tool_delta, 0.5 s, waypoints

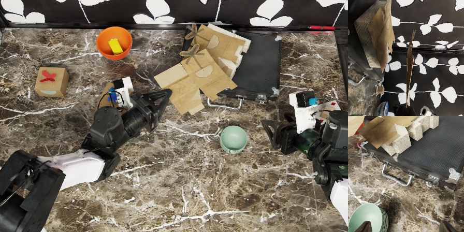R 244 804 339, -46 51 73, 89 25 39, 67. L -32 771 398, 73 6 68, 2 -100 6, 2. Camera 939, -2 92 40, 100 2 0

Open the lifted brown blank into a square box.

R519417468554485509482 L462496439499443503498
